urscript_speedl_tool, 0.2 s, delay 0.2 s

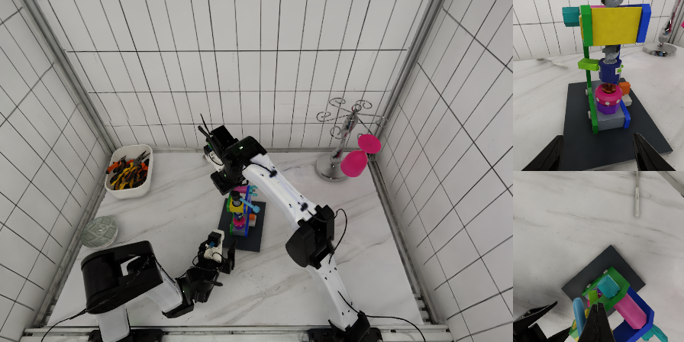R -100 677 522, -27 91 32, 76 -1 65, 0. L -107 808 397, 29 21 93, 96 0 -30, 63. Camera 893, -1 76 65, 100 1 0

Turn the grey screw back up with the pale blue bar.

speedl(in_tool([-0.081, -0.073, -0.020, 0.06, -0.35, -0.14]), a=5) # right
rq_move(255) # right
speedl(in_tool([0.000, 0.000, 0.000, 0.00, 0.00, 0.00]), a=5) # left
rq_move(82) # left
